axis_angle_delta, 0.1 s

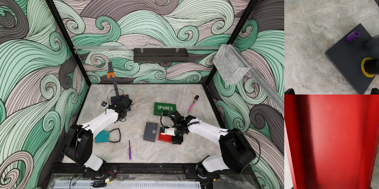R 196 -163 31, 0 14 -99, 98 -21 -3, 66. L 349 250 131, 55 44 -71, 81 -49 33, 92. Camera -123 49 879, 64 1 -77, 0 -100 0

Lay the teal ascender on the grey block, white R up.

right position: 0.6 0.3 -0.4; rotation: -0.29 -0.95 -0.11 1.5; gripper: 6.2
left position: -4.6 2.3 -1.4; rotation: -0.59 0.61 0.53 14.9; gripper: 9.3
